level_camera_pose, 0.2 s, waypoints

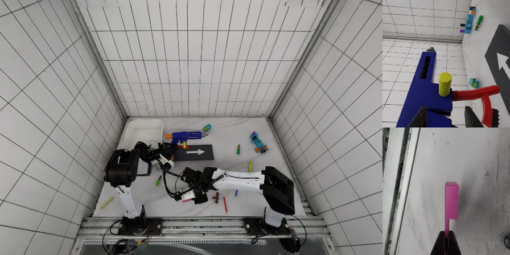R 14 827 236, -24 97 -8, -27 1 96, 3. L -88 744 481, 93 1 37, 2 100 -8, 35. Camera 893, 0 76 65, 100 0 0
R503707309476597492473501596003 L478686370593501537502600492035

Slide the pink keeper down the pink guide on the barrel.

R505697312463592491482503598000 L478683370590502543508597477035
